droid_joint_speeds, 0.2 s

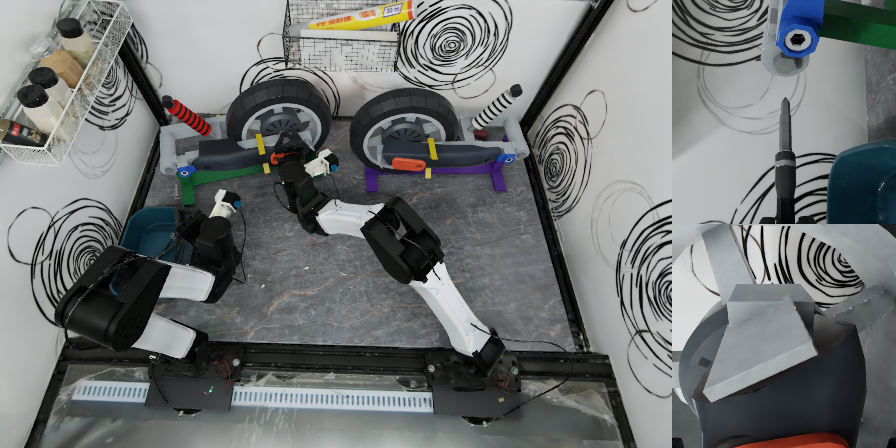R joints 49 141 99 35 33 93, 503 133 143, 96 27 -10, -9 -4 -100, 87. L joints -19 85 13 61 -66 70, 307 362 148, 67 74 -8, 7 -17 -98, 10. Camera -130 -11 886, 49 2 -87, 3 -100 0

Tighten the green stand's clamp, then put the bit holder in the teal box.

[0.02, -0.06, -0.09, 0.04, 0.02, 0.00, 0.00, 0.39, -0.64, -0.11, -0.82, 0.59, -0.76, 1.00]
